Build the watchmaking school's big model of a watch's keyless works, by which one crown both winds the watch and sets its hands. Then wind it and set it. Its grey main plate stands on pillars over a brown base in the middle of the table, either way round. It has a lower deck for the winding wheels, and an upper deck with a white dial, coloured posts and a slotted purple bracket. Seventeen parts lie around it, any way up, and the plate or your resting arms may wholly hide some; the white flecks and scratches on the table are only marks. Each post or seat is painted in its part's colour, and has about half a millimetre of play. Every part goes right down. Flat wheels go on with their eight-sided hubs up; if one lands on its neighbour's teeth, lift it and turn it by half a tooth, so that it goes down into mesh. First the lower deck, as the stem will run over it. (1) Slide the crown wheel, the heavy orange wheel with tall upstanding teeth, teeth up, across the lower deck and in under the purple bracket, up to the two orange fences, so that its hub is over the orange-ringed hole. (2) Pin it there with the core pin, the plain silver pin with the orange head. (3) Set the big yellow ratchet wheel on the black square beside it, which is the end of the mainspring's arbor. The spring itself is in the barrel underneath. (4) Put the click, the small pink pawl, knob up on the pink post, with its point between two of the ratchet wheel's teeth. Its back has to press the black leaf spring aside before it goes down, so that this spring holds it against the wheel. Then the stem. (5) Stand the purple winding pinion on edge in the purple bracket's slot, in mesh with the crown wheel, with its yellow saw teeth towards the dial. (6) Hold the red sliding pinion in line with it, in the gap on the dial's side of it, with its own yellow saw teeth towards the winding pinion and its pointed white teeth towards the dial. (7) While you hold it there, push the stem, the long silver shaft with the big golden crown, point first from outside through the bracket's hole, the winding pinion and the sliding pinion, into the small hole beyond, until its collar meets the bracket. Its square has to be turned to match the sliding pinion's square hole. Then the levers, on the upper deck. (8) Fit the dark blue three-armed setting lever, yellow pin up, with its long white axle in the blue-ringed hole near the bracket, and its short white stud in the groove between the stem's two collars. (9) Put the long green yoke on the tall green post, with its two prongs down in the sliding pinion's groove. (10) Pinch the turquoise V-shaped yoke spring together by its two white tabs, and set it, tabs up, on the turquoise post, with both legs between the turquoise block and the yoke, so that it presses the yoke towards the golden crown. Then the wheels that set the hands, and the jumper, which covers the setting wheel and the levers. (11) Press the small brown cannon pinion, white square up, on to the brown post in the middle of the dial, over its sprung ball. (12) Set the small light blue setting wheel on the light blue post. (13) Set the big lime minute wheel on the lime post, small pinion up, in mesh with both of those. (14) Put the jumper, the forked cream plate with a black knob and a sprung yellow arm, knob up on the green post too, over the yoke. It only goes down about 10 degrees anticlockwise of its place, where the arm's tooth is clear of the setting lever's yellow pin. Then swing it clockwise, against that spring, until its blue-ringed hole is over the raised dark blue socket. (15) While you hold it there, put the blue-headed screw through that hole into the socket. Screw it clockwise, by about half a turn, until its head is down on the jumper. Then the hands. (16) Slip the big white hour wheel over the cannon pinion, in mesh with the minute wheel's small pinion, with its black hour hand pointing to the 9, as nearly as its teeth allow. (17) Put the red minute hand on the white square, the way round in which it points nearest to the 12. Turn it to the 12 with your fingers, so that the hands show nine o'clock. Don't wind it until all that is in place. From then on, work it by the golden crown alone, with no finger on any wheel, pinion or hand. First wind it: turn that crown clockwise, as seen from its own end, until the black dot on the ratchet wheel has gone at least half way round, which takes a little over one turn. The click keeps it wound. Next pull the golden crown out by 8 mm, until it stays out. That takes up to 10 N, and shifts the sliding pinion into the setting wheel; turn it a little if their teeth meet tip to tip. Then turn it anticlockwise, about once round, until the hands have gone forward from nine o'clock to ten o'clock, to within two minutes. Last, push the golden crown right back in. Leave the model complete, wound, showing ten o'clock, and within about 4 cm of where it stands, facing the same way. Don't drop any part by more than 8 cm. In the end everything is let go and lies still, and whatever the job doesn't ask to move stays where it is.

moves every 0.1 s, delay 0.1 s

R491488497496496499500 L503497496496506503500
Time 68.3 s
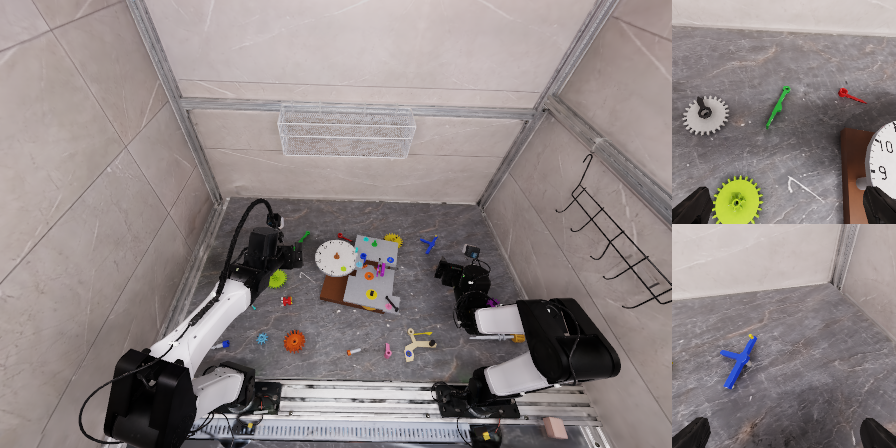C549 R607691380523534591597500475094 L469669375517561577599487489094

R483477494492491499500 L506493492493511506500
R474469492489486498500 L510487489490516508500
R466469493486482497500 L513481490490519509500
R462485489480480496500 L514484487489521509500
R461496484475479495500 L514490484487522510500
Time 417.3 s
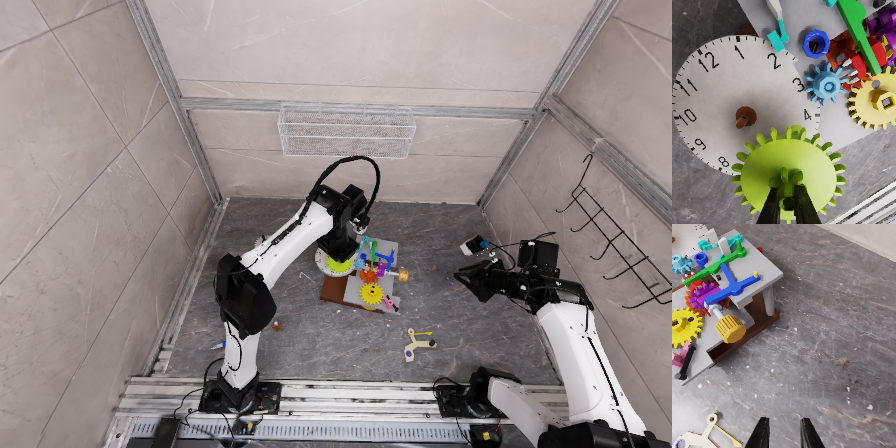C549 R587662352455567558579501561020 L508665363511599511571500430010

L510509503
L509511502
L509513500
L508514500
L508511499
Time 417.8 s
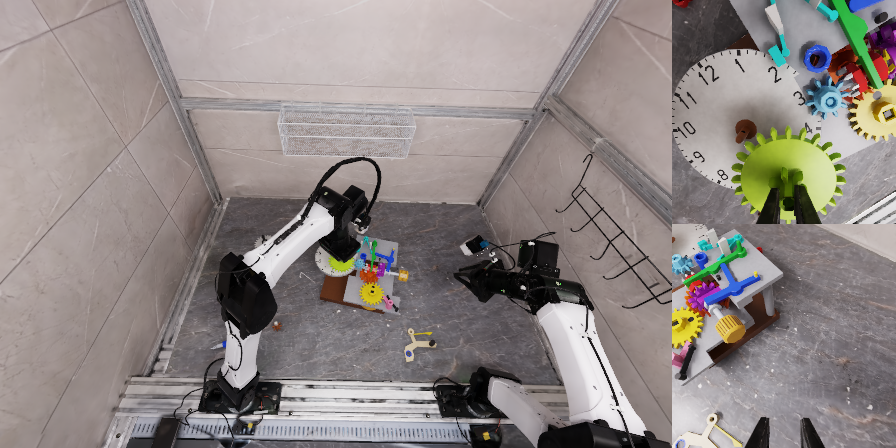C549 R587662352455567558579501561020 L510667364512599512572500430010

L506508499
L506506498
L505506498
L505506497
L504506497
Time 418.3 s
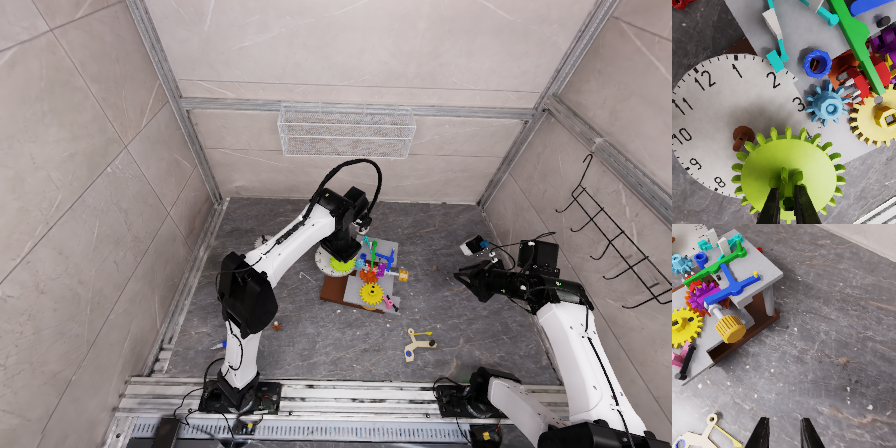C549 R587662352455567558579501561020 L510669364512599512572500430010

L504504497
L502501499
hold
hold
hold
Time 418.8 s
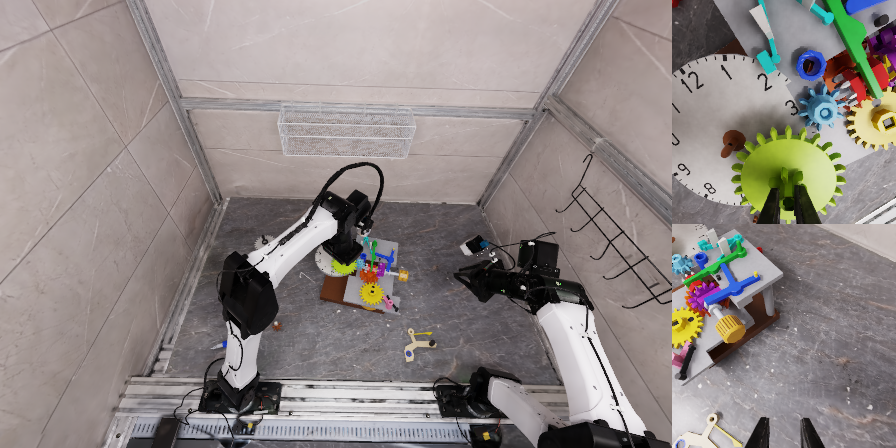C549 R587662352455567558579501561020 L511670364512599512572499431010

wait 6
L500499499
L501499497500501501490
L501499497
L501499498
L501500498
L500502499
L500503499
L500505499499500501490
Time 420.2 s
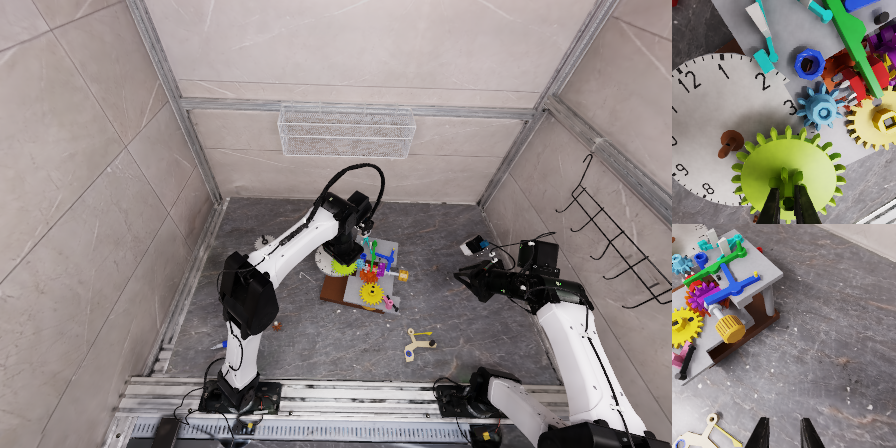C549 R587662352455567558579501561020 L511671363511599511572500430010

L501504500
L502504501499500501490
L502504501
L502503500
L502503500
L502503500
L501503501
L501502501
hold
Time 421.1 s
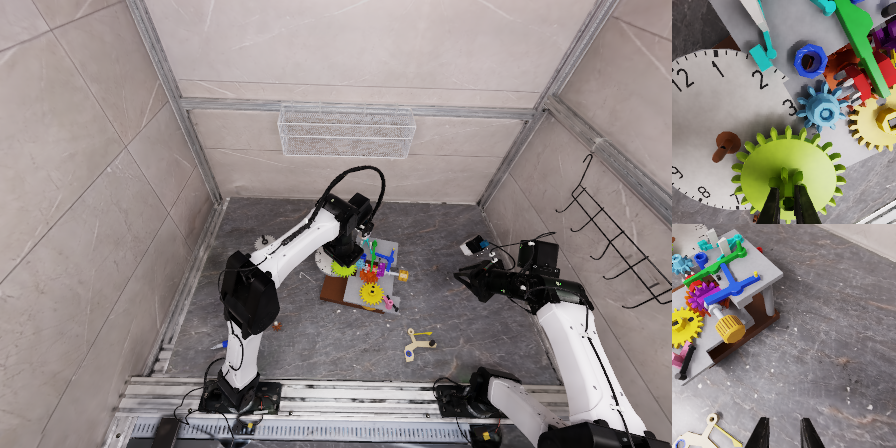C549 R587662352455567558579501561020 L511672363510599511572501430010

hold
L500498499
L500498499
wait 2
L499501501501500499490
L498504501502499498490
L497506502503499497490
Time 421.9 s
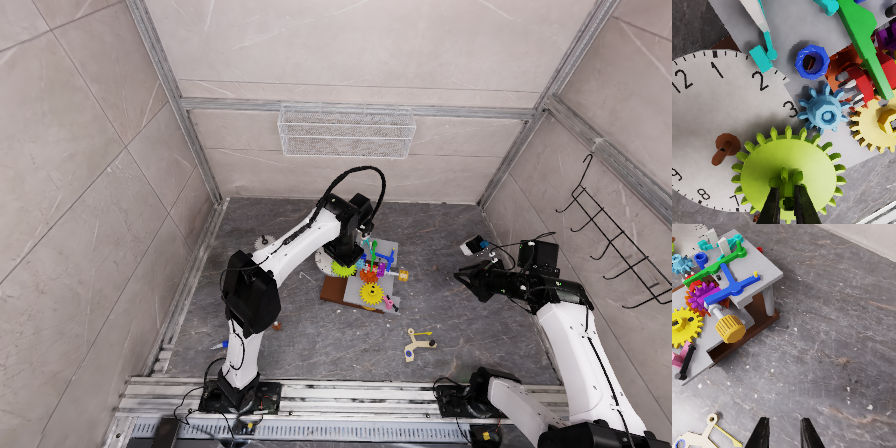C549 R587662352455567558579501561020 L511673363509599510572501430010

L497507502503499498490
L497503502503499497490
L498502501503500498490
L498501501502500498490
L498501501
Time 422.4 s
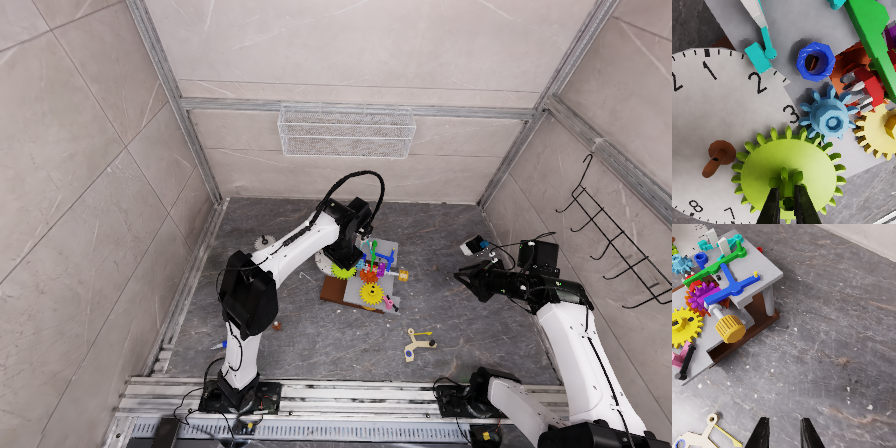C549 R587662352455567558579501561020 L511675363510599512572501430010

L498501502
L498501501
L498501501
hold
hold
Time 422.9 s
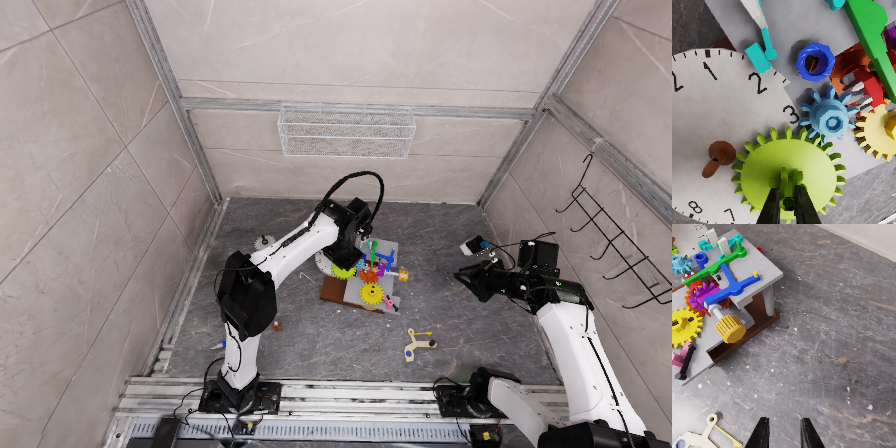C549 R587662352455567558579501561020 L511675363511599513572501430010

hold
hold
hold
hold
hold
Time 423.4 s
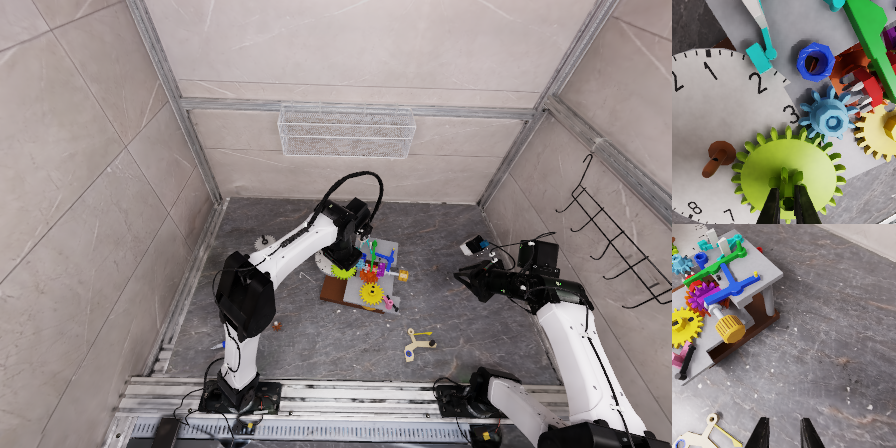C549 R587662352455567558579501561020 L511675363512599512572500431010

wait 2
L499501501500500501514
L499500500500500500511
L500500500500500500509
hold
L502498500
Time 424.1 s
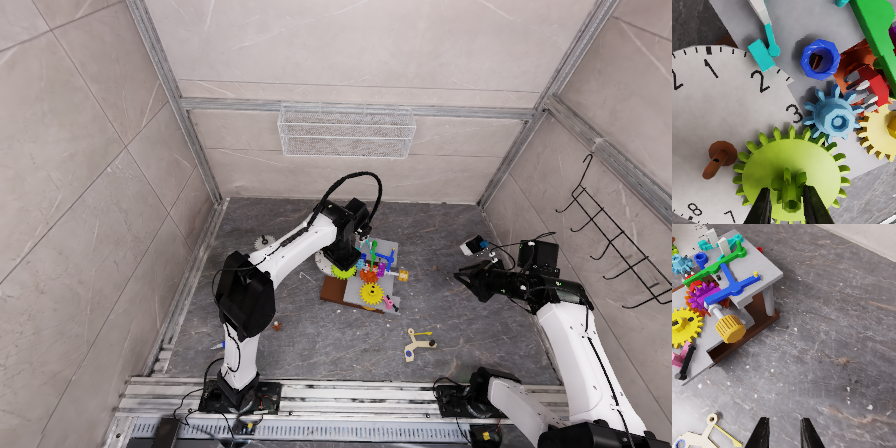C549 R587662352455567558579501561020 L511676363512599512572500431021

L502498500
L501494500
L502490500
L501477500
L501464500
L493477494501496500500
L484498486499493501500
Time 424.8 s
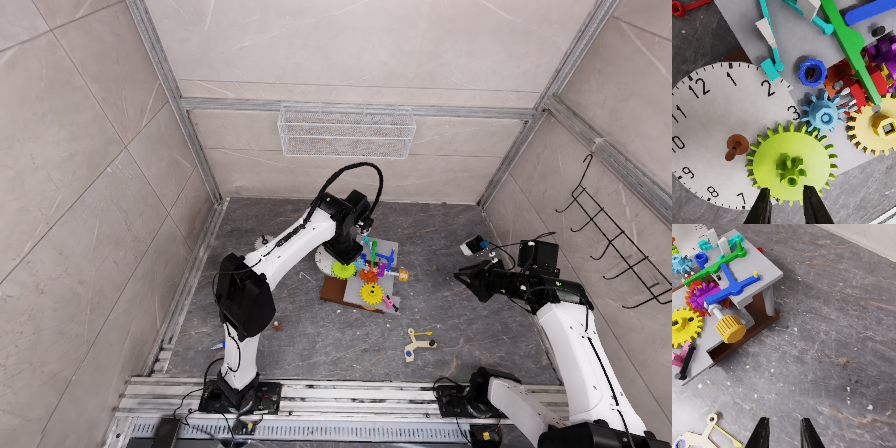C549 R587662352455567558579501561020 L512666365516597517572500431021

L471519476498487502500
L468518478503483499500
L477507489507484496500
L479504494509483494500
L480507495510481494500
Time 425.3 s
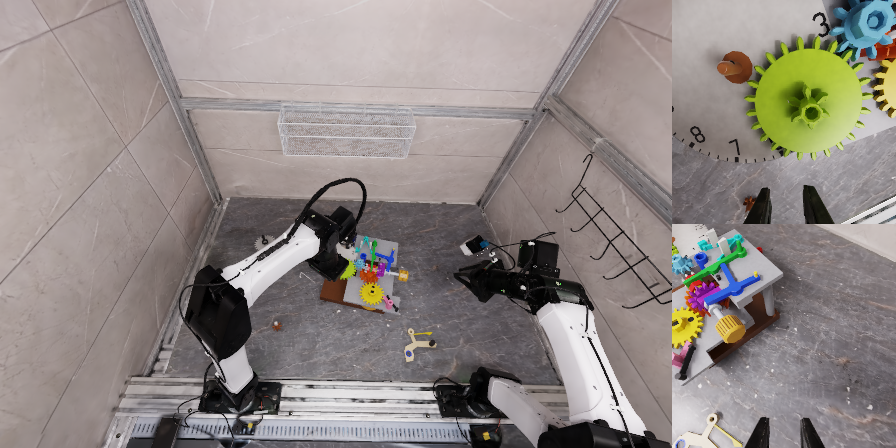C549 R587662352455567558579501561020 L500674355511598516581501441021

L477513491508482495500
L475513490508480495500
L474512491509479495500
L476511492509480495500
L474512491509480495500
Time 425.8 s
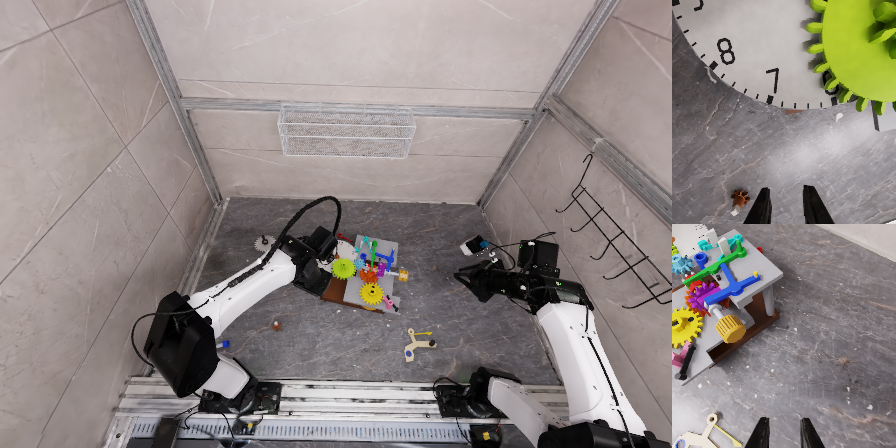C549 R587662352455567558579501561020 L489681347510596525591501459021

L473514491509479495500
L474513492508480496500
L473514491508480496500
L472514491508479496500
L473514491507480496500
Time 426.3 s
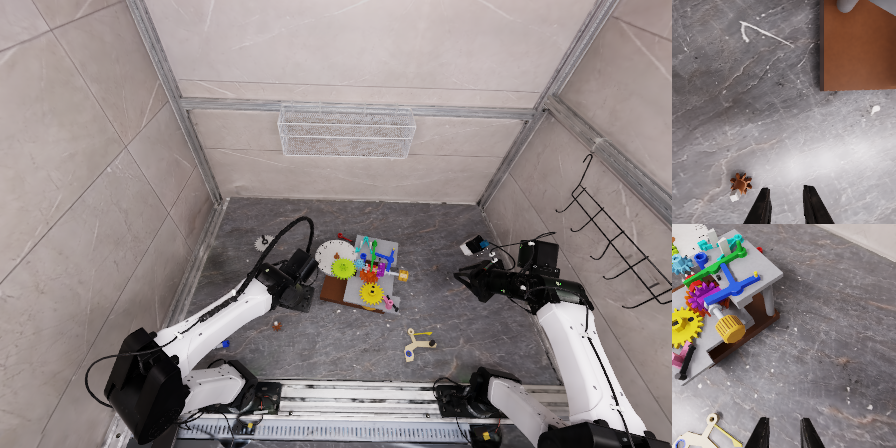C549 R587662352455567558579501561020 L478688340508594534598499479021

L473514491507480496500
L475514492507481496500
L476514492506483497500
L481510495506486498500
L486509498505488498500
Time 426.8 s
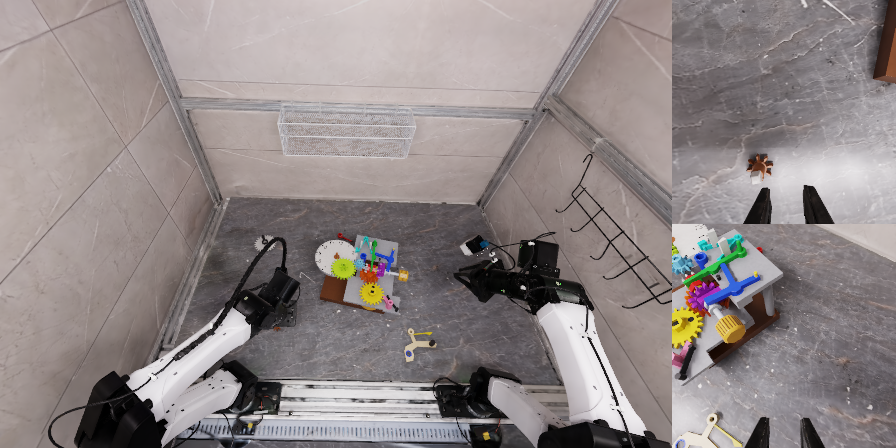C549 R587662352455567558579501561020 L468694335505591540600496498021

L488509499504490499500
L490510499503491499500
L491508500503492499500
L492507501503493499500
L493506501503493500500
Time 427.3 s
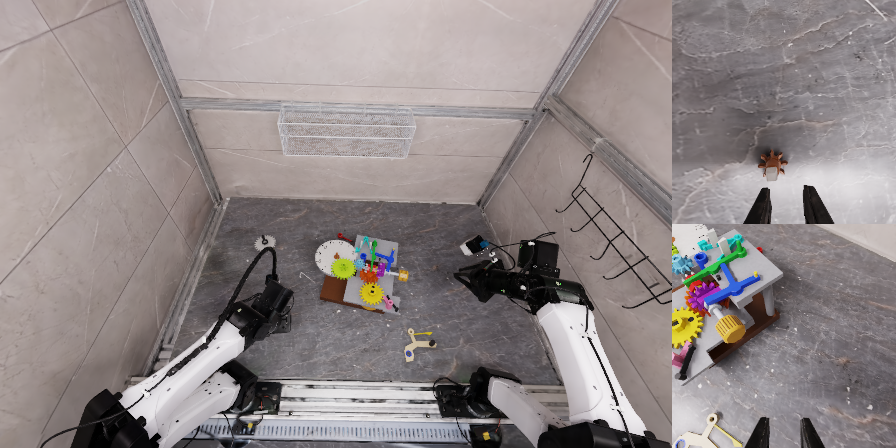C549 R587662352455567558579501561020 L464698333503590543600494505021

L493506501503494500500
L493507501502494500500
L495505501502495500500
L496502503502496500500
L497500503502496500500
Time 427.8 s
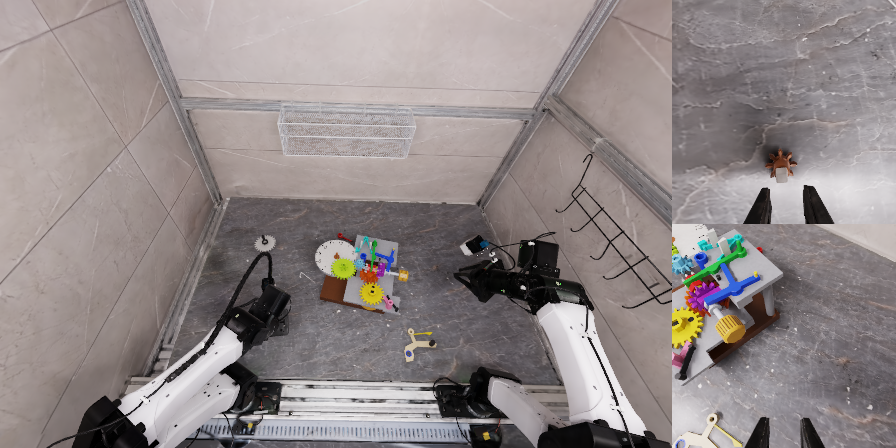C549 R587662352455567558579501561020 L463700332502590544599494508021

L497500503502497500500
L497501503502497500500
L497501503501497500500
L498501502
hold
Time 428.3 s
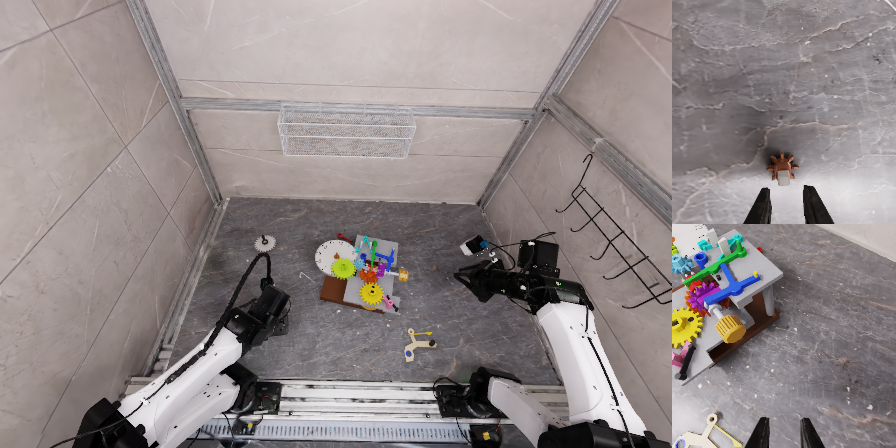C549 R587662352455567558579501561020 L462700333501589545599493510021

hold
hold
hold
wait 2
L500509499
L500516499
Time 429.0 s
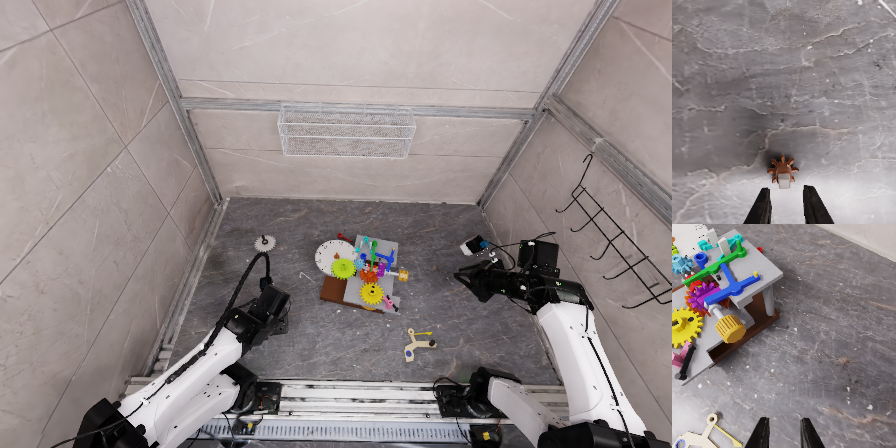C549 R587662352455567558579501561020 L462701333501589546599493511021

L500519499499501500500
L501516501497501500500
L502512504496500500500
L503508503497501500500
L504508502496501500500
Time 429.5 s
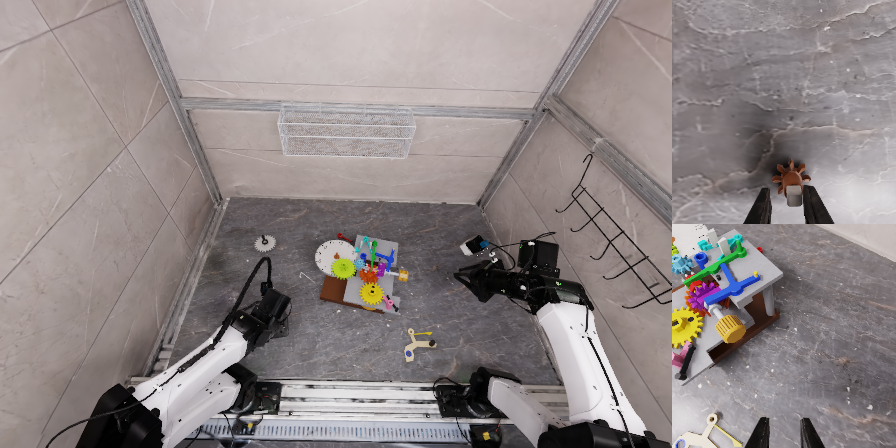C549 R587662352455567558579501561020 L461708332497591541599497513021

L504507501496501500500
L503508500495501500500
L503505501496501500500
L504504501496500499500
L505503501496500499500
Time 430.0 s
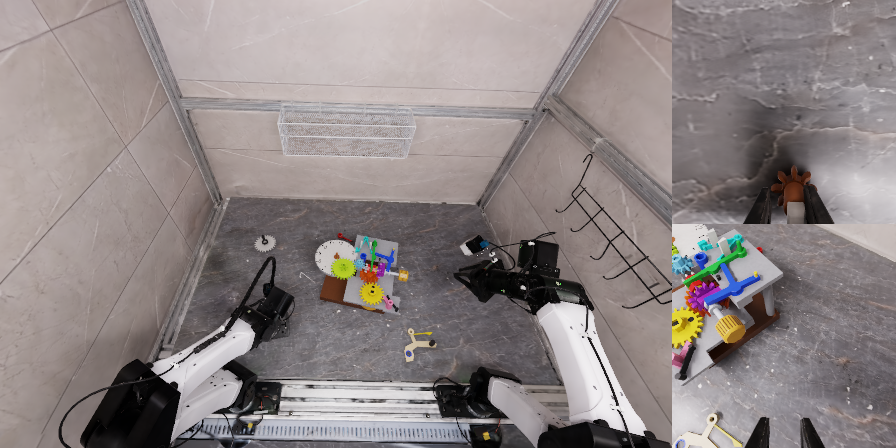C549 R587662352455567558579501561020 L460711332494593535599501514021

L505501502497500499500
L505498502
L504497501
L504497500
L504497500
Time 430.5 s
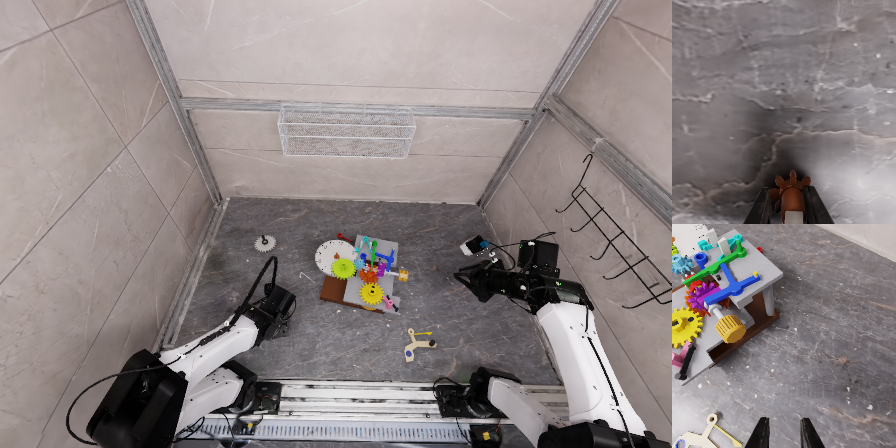C549 R587662352455567558579501561020 L461712332494594534599501514021

L504497500
L504497500
L503498500
L502499499
hold
hold
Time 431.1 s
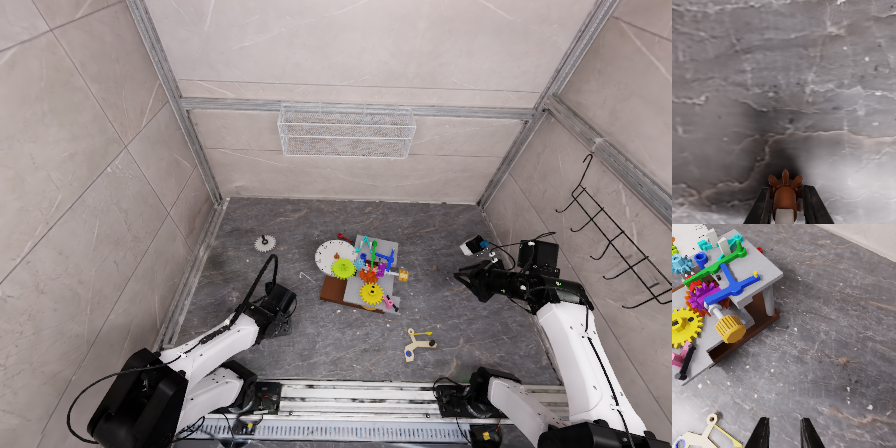C549 R587662352455567558579501561020 L462711333495594533599500514021

hold
hold
hold
L500500501500501500479
L500500501500500500479
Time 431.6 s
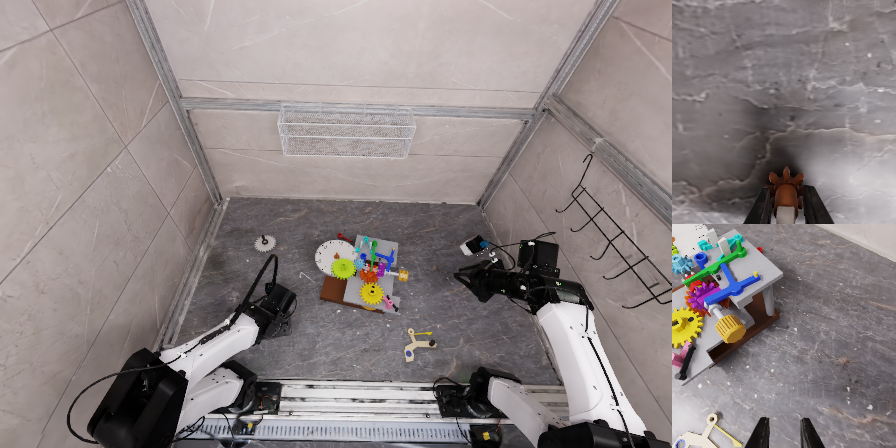C549 R587662352455567558579501561020 L462711332495594533599500514012

L500500500500501500489
L500500500500501500489
L500500500500501500489
L504479504500502500490
L508457508500504500490
L515441515501507500490
L518439515500509501490
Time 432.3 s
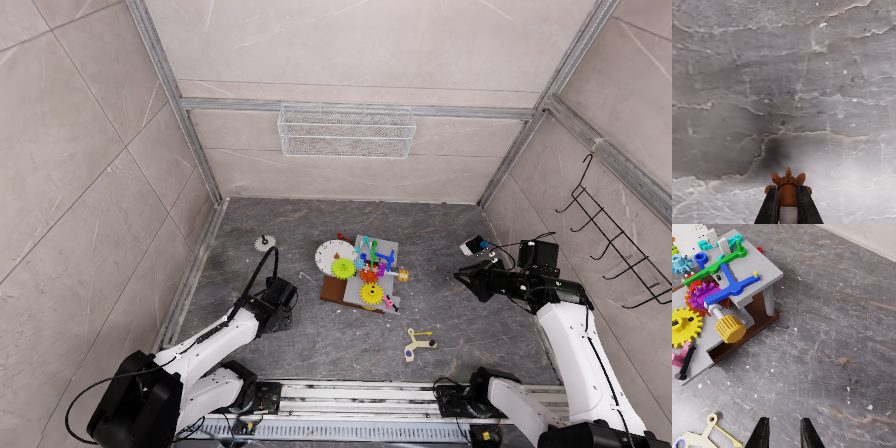C549 R587662352455567558579501561020 L465699338498593536599497513012

L518447510497511503490
L518452509494512504490
L521456513494512504490
L526458517495512504490
L531463522496513504490
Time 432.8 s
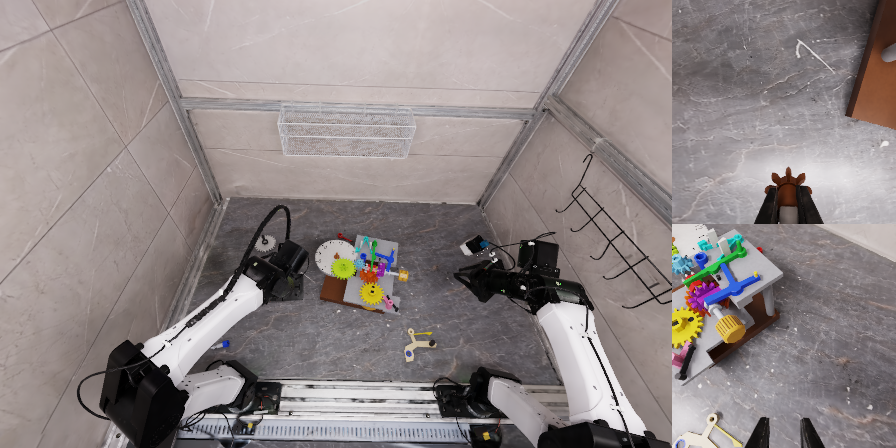C549 R587662352455567558579501561020 L475676348502593537600497501012

L533466525496513503490
L535468528497512503490
L536468530497512503490
L534478527498511503490
L531488524497511503490
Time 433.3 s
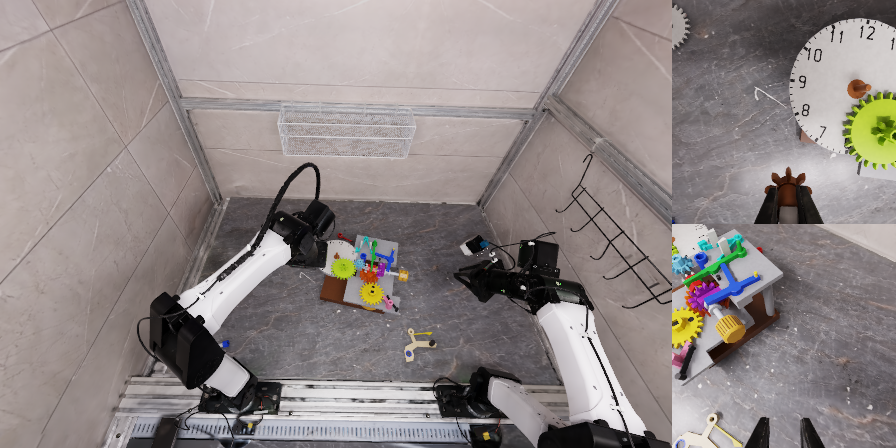C549 R587662352455567558579501561020 L491660363506593537599498487012

L527496520497510503490
L527505519497509502490
L525511518498509502490
L522515514498508502490
L520513513499507501490
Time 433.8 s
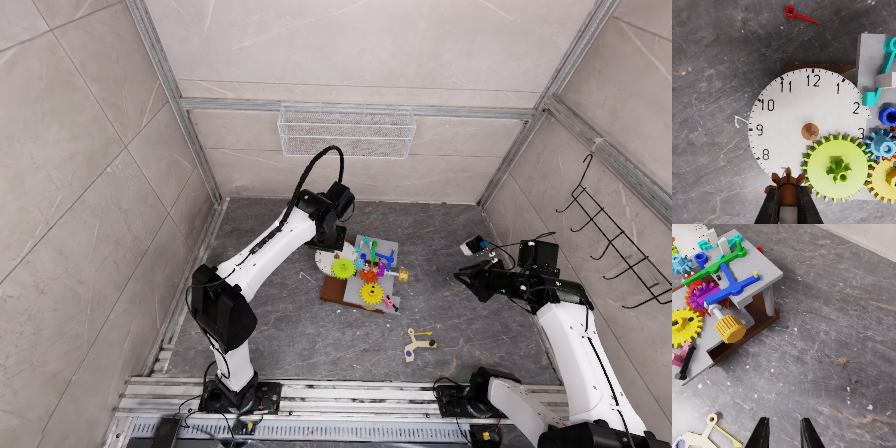C549 R587662352455567558579501561020 L502662372507594532598500478012

L518509511501506500490
L514508509502505499490
L512508507502504499490
L510509507502503499490
L509512506501503500490
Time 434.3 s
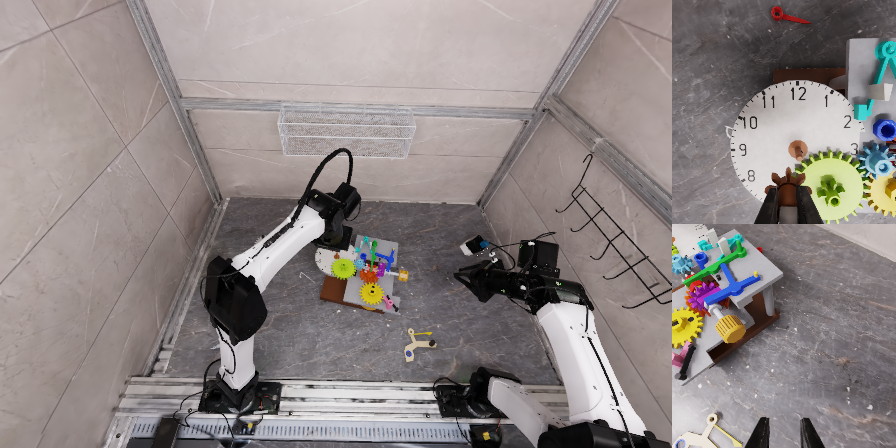C549 R587662352455567558579501561020 L504664374508594532597500475012

L509515504
L508516503
L507517502
L507515502
L506512502
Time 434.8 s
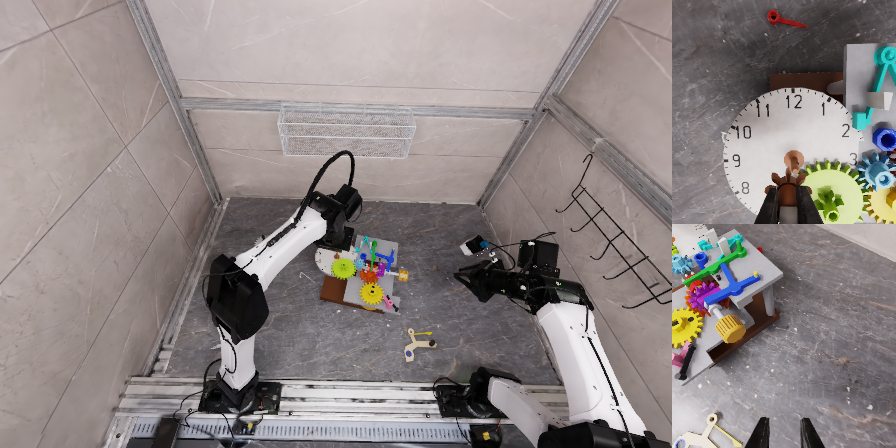C549 R587662352455567558579501561020 L505667375508594533597500475012

L506510501
L505509500
L505509500
L504509500
L504508500
